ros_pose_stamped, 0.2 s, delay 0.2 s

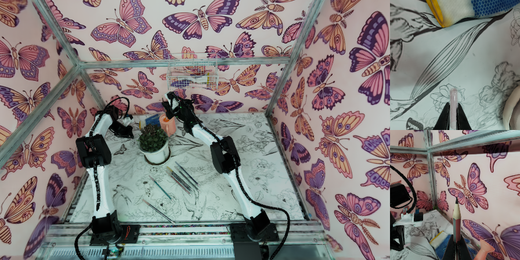R 591 117 250, 63 78 3, 78 -63 2, 6. L 517 345 46, 17 -29 -94, -22 -94 25, 8. Camera -119 -64 864, 64 1 -77, -1 -100 -2
right_pose: {position: {x: 0.5908, y: 0.1174, z: 0.2502}, orientation: {x: -0.626, y: -0.304, z: -0.651, w: 0.304}}
right_gripper: {position: 0.0064}
left_pose: {position: {x: 0.5175, y: 0.3454, z: 0.0459}, orientation: {x: 0.980, y: -0.100, z: 0.102, w: 0.139}}
left_gripper: {position: 0.0084}

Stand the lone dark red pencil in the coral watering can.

right_pose: {position: {x: 0.5962, y: 0.1222, z: 0.1802}, orientation: {x: -0.657, y: -0.311, z: -0.621, w: 0.293}}
right_gripper: {position: 0.0000}
left_pose: {position: {x: 0.5146, y: 0.3376, z: 0.0159}, orientation: {x: 0.982, y: -0.099, z: 0.081, w: 0.142}}
left_gripper: {position: 0.0000}
